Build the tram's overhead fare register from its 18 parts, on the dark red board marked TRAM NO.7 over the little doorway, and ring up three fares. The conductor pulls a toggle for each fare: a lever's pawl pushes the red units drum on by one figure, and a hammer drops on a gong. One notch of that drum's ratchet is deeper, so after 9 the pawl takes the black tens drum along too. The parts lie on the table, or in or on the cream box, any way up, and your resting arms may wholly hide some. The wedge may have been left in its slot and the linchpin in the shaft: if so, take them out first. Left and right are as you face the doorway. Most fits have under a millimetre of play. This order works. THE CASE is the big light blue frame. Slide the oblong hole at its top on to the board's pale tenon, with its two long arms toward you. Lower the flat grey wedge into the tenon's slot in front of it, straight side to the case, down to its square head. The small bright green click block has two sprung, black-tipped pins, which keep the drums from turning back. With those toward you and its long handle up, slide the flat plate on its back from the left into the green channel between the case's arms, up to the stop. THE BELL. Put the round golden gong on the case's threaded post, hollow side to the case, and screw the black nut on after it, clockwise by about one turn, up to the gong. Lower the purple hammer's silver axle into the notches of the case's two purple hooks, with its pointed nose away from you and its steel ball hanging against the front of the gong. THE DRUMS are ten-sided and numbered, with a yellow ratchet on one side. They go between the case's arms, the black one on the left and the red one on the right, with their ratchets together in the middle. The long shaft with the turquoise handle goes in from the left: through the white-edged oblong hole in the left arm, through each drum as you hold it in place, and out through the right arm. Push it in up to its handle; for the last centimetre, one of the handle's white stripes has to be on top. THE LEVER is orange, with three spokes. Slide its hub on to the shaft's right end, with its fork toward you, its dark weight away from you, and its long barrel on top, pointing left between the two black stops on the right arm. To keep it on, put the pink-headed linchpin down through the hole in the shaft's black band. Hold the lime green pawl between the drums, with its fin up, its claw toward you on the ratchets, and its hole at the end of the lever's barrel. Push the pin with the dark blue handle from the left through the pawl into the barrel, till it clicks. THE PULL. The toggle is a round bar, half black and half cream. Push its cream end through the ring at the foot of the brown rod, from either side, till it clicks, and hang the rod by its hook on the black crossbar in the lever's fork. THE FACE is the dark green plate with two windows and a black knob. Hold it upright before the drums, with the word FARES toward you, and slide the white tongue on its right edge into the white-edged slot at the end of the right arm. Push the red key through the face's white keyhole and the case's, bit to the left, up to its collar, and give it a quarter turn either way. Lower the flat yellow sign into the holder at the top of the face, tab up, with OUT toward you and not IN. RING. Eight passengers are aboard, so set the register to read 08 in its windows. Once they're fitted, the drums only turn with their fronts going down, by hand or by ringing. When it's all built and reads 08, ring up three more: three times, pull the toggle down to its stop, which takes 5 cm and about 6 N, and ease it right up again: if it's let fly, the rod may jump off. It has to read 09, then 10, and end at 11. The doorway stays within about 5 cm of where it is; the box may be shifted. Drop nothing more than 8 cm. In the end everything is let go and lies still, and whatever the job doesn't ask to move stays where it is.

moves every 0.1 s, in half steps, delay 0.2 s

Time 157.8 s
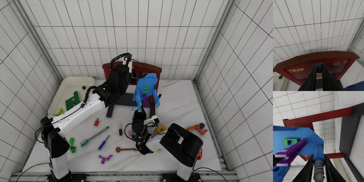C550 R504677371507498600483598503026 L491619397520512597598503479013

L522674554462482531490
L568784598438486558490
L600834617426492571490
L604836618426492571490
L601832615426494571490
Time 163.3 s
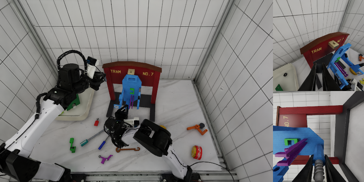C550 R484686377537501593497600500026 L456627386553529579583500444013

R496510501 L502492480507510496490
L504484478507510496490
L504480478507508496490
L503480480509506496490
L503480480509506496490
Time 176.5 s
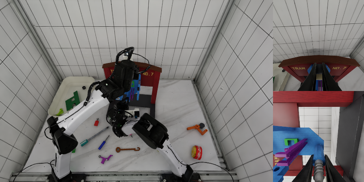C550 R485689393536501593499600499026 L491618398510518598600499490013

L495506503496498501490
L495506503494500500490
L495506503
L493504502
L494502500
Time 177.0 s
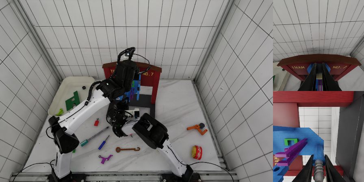C550 R485689393536501593499600499026 L491620398510520597600500490013

L496502501
L496500499
L496500499
L496500499
L496498501
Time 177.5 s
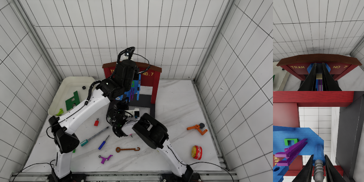C550 R485689393536501593499600499026 L491620399510522597600499490013

L496496499
L498496499
L499496498
L499494498
L501494498
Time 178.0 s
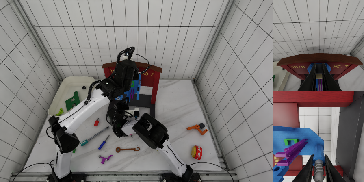C550 R485689393536501593499600499026 L491621399510522597599500490013

L501494498
L498496499
hold
L498500499
L498502499
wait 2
L498504499500498500490
L498504499
L498504499
hold
L498500499498498499490
L498496499
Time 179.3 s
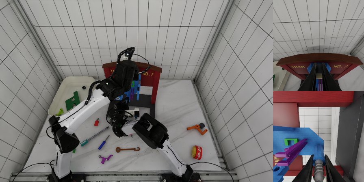C550 R485689393536501593499600499026 L491622399510523597600500490013

L498496499
hold
L499504502498500501490
L499506504
L499508504495500503490
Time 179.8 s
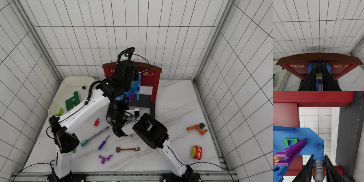C550 R485689393536501593499600499026 L491622399510523597600499490013

L501510504493500502490
L501514504491500502490
L502522509491500504490
L504530509490500506490
L508530508492500506490
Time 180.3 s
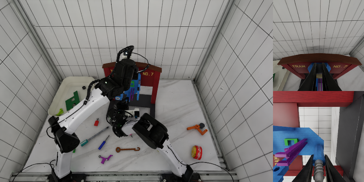C550 R485689393536501593499600499026 L490620398510524597600498491013

L509526507495502505490
L509522507495502505490
L509522507495502505490
L509522507495502505490
L507520504495500503490
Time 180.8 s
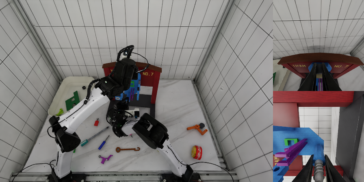C550 R485689393536501593499600499026 L490621399509525596600498491013

L503520503495500505490
L503520503495500505490
L502520501495500505490
L502520501
L502520501
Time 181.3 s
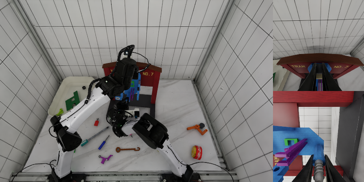C550 R485689393536501593499600499026 L490621400509525596600498491013

L502518501
L502518501
L502518501
L502518501
L502516501
L504514501
L504514501
L502514501
L502514501
L502514501
L502514501
L502514501
L502512501
L502512501
L502514501
L502512501
L505510497499502502490
L508506494501502502490
L508502494
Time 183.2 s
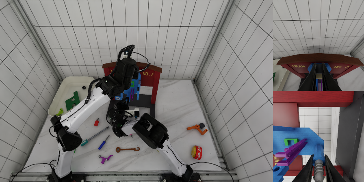C550 R485689393536501593499600499025 L490621400509525596600498492013

L505480491508502500490
L496442486516502494490
L496440486516502494490
L496442484514502494490
L496442484514502494490
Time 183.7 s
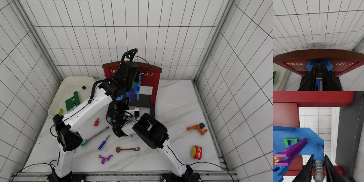C550 R485689393536501593499600499025 L491628401508530595600502491013

L496442484514502494490
L498442485514502494490
L498442485514502494490
L498442485514502494490
L497444487515502492490
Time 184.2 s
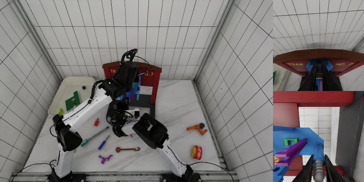C550 R485689393536501593499600499025 L491628401508529595600502491013

L497444487513500491490
L497446487513500491490
L497448487511500491490
L497448487511500491490
L497448487511500491490
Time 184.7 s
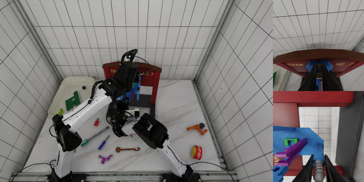C550 R485689393536501593499600499025 L491628401508529595600503491013

L494450490511500491490
L491452493509498490490
L491454493509498490490
L491456493509498490490
L491456493507498490490
L491458493507498490490
L491460495507498490490
L491462495505498491490
L491462495505498491490
L491462495505498491490
L491462495505498489490
L491462495505498489490
L491462495505498489490
L491462495505498489490
L491466495505498491490
L492476498504498493490
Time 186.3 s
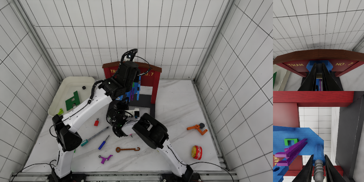C550 R485689393536501593499600499025 L491627400508529595599503490013

L493486502504498495490
L493488502504498495490
L493490502504498495490
L493490502504498495490
L495490503
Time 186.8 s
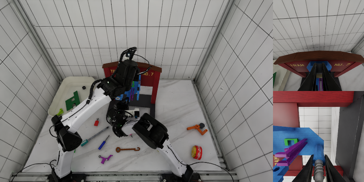C550 R485689393536501593499600499026 L491625400509528596600501490013

L497496503
L501504504
L501508504
L501508502
L501506502
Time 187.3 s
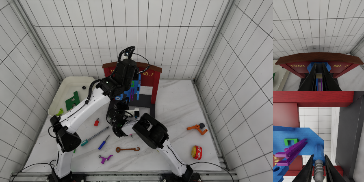C550 R485689393536501593499600499026 L491623399510526596600499490013

L501506502
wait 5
L501510502497500503490
L503518505495500505490
L503526505492500506490
L502532507490500507490
L504534507488500505490
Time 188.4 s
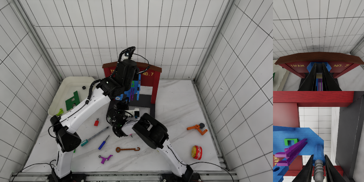C550 R485689393536501593499600499026 L491623399509526596600499491013

L504534509488500505490
L504536509488500507490
L506540510486502506490
L505542512486502506490
L505544512486502506490
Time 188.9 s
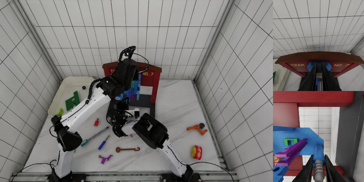C550 R485689393536501593499600499026 L491623399509528596600499491013

L505546512486502506490
L505546512486502506490
L506546510486502506490
L504546509486502506490
L504546509486502506490
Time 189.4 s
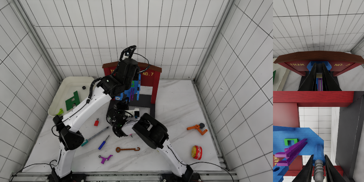C550 R485689393536501593499600499026 L491625400509530595600499491013

L506548510485502508490
L506550510485502508490
L506552510485502508490
L504550509488502507490
L504548507488502507490
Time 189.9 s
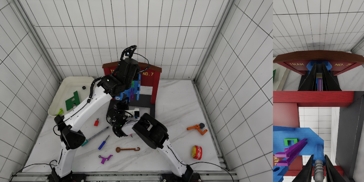C550 R485689393536501593499600499026 L491626400508532594600499492013

L504550507488504507490
L504550507488502507490
L504548507488502507490
L503538505490502506490
L503528505493502504490
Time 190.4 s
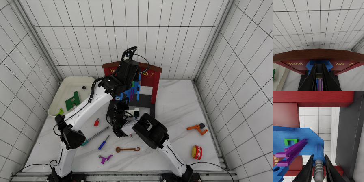C550 R485689393536501593499600499026 L491628401508534594600499492013

L503518505495502503490
L501518504
L501518504
L503518505
L503518505
L503518505
L501518504
L503518505
L503518503
L501516502
L501514502
L501514502
L501512502
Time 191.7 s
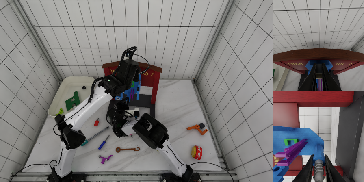C550 R485689393536501593499600499026 L491629401509535593600499491013

L501510502
L502506501
hold
hold
hold
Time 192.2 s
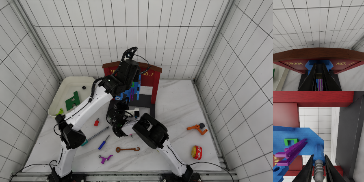C550 R485689393536501593499600499026 L491630401509536593600500491013

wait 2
R500500500500500500518 L500502500500500500522
R500500500500500500518 L500502500500500500522
R498500499500500500516 L500502500500500500518
R490496491
R483494485505498505500 L498492499
R483494485505498505500 L498490499
R487494488505498505500 L498488499
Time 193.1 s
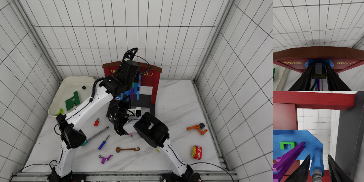C550 R488690396538502592502600497042 L491632402508537593600501491034

R496494493505500505500 L499484498
R502496499 L499484498
L499484498
L499486498
R504502501 L499488498
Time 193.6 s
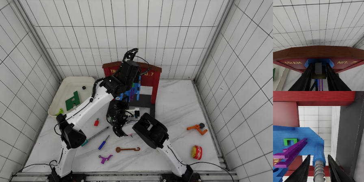C550 R485689394536501593499600500042 L491632402508537593600501491034

R504502501 L499488498
L497490497
L497490497
L497490497
L497492497
L497492497
L497492497
L499494498
hold
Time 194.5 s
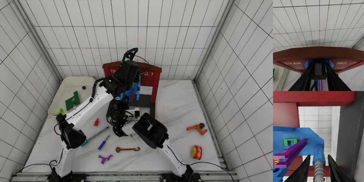C550 R485689394536500593499600500042 L491631402509536593600500491034

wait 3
R494502484 L504496487
R490502468 L506492472
R487500459 L502486461
R480494453 L498482454
R482486453 L491482450498500501500
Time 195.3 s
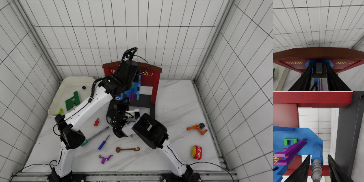C550 R485691392536501593501600499042 L491630400509536593600499491034

R484486454 L485488450
R484484452 L467502447490496507500
R486476454503502505500 L452514441484496512500
R486472454501502502500 L435528444479494515500
R485470456500502500500 L423538449476494518500
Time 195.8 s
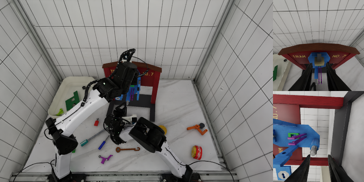C550 R480693383535501594503600498042 L489626391510536593599498490034

R485466463501502498500 L426540459476494518500
R487462472499500496500 L427546463474494518500
R491458481498500491500 L423554464472494519500
R492458485497498489500 L420562461470494519500
R494458490498500493500 L442548469477498516500
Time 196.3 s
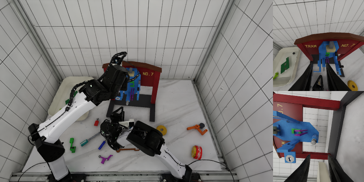C550 R477694376535501594509600495042 L475628382505547588600504493034

R493458490497498495500 L443546467477498514500
R490456491496498493500 L441548467475498514500
R488454492496496491500 L427560463470496517500
R488456492 L443546472476496512500
R487458494500496494500 L444548470476498512500
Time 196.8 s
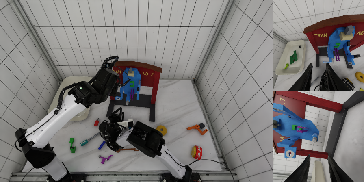C550 R476694374534502594519598491042 L462635376498557582599511495034

R485456494498496491500 L441552465474498511500
R485454494496494491500 L428564459469496514500
R485456496499496496500 L445548468474498511500
R485454496497494495500 L446548468474498511500
R482452497498494493500 L445556466472498513500
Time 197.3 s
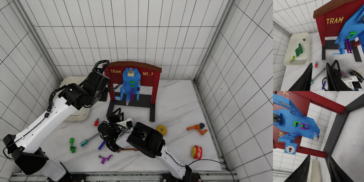C550 R475694373533502594529595488042 L450642370492567574599515497034

R480450497496494491500 L433568458467498514500
R480450497499494496500 L448552465473500513500
R480448497498492493500 L450550463472500511500
R480448497498492493500 L448554463470500510500
R478446496496492491500 L433568456466498511500
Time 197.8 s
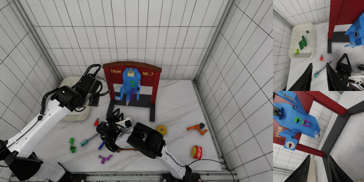C550 R474694372532503595539591484042 L439649365486575565598518499034

R480448497497492495500 L450556463471500508500
R478448496498492493500 L454554462471502507500
R479448494496492491500 L453556460470502504500
R477448494497492489500 L440570454465498505500
R480448497497492495500 L457554461469500506500
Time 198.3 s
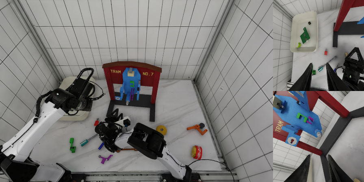C550 R473693372531503595548586481042 L429656360483581556598520500034

R480446497498492493500 L463556461470502504500
R480446497496492493500 L460562458469502500500
R477446494497492489500 L447574450463498498500
R479448494498492493500 L463554461471500498500
R479448494498492493500 L471554463472502496500
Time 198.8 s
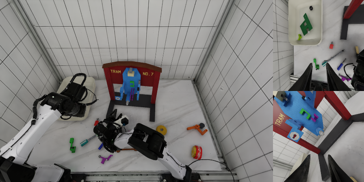C550 R471692371529504596559578479042 L418667354480589541598521502034

R481446495496492491500 L468562458469500493500
R479444494495490488500 L456576450465496492500
R481444495498492493500 L471558463472500494500
R479444494496492491500 L477558463474502491500
R479446492495490488500 L477560463475500487500
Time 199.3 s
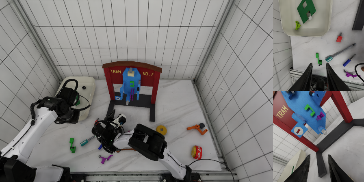C550 R469692369527505596569568477042 L409678347481595525598518505034

R477444492494490484500 L467574455469496483500
R481444493496490491500 L479558463475500487500
R480444490496490484500 L485558465478500483500
R478444488494488478500 L485566463476500481500
R478446490495490482500 L487562465476498483500
